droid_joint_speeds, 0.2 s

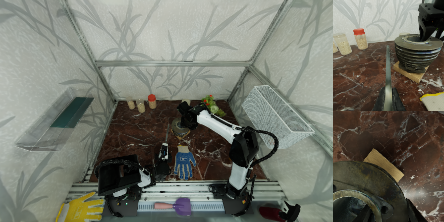R joints 36 112 96 -60 13 44, 370 -88 130, 32 -5 -95, -19 -98 -1, 43. L joints -71 99 16 71 -64 -8, 230 67 118, 98 -15 -11, -16 -99 -4, 8. Camera -50 61 798, 64 0 -77, -1 -100 0

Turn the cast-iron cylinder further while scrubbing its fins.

[0.11, 0.04, 0.06, -0.17, 0.11, 0.56, 1.00, 0.22, -0.01, -0.07, 0.14, 0.23, 0.04, 1.00]
